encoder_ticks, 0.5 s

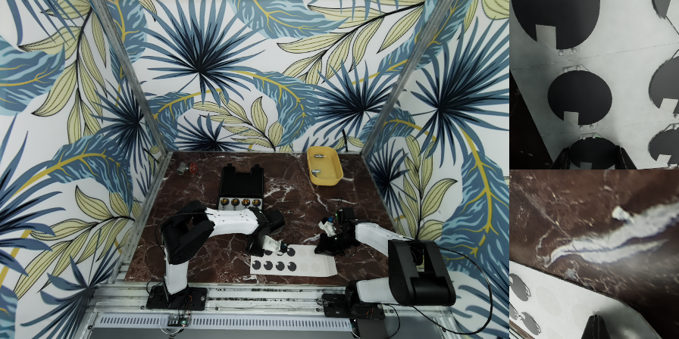R joints 2 79 30 -37 -30 5, 185 -212 14, 1 50 -87, -2 -87 -50, 0. L joints -57 107 66 -48 -2 43, 180 32 14, 0 0 -100, -99 17 0, 33. Camera -145 32 870, 66 2 -75, 4 -100 1
2073,2946,2388,1626,1708,2108,0,1401,3264,2804,1497,2030,2532,33

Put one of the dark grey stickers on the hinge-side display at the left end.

2072,2956,2375,1631,1723,2107,0,1453,3359,2933,1350,2128,2593,28
